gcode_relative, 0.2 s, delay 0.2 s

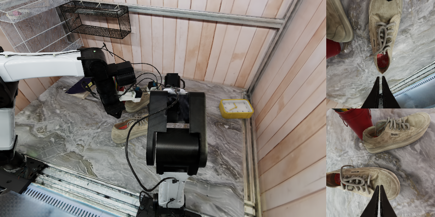R 347 -137 94, 30 55 -78, 73 -66 -18, 4. L 254 -20 138, 3 -3 -100, -70 -71 0, 7. Camera -103 -319 636, 65 20 -73, 29 -96 0

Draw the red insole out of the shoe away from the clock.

T1 G91 G1 X5.3 Y-0.4 Z-7.0 A0.4 B-1.4 C0.0 S3.3
T2 G91 G1 X3.8 Y-9.2 Z-9.7 A-1.3 B-1.1 C-0.2 S7.0
